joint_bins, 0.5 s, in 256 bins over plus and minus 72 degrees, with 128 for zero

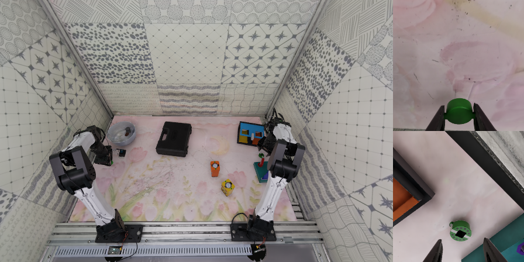R joints -20 127 104 -66 0 28, 403 -456 42, 0 -1 -100, -75 -66 0, 50. L joints 23 114 86 -62 -1 106, 342 450 47, -2 0 -100, -99 -11 2, 35. Camera -106 -40 878, 63 -1 -78, -1 -100 1

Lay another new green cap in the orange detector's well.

128 128 127 129 128 128 139 128 128 128 128 128 128 67
